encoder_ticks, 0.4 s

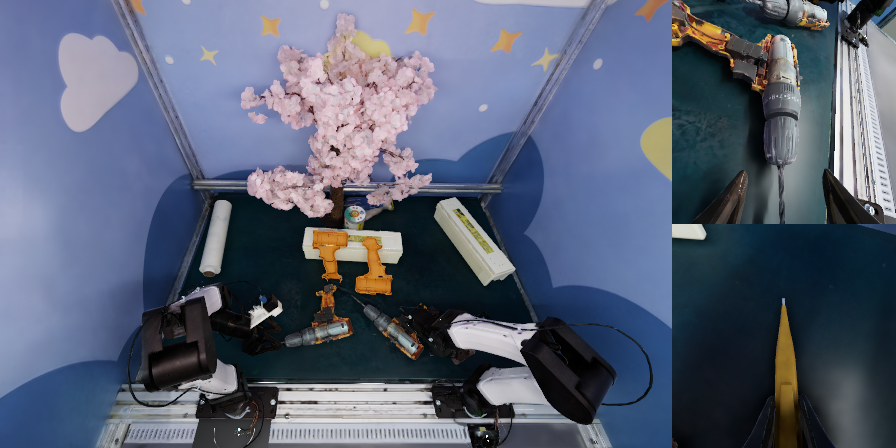R joints 39 78 23 -46 42 107, 159 -320 14, 30 -62 -73, -90 -43 0, 17. L joints 18 87 34 -63 50 93, 149 218 57, -5 -81 -58, -88 -24 41, 62. Camera -124 64 882, 64 -1 -77, 0 -100 1
2492,2933,2315,1530,2527,3264,17,2256,3033,2435,1327,2611,3106,62

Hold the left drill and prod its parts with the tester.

2491,2880,2351,1398,2498,3252,0,2256,3033,2435,1327,2611,3106,61
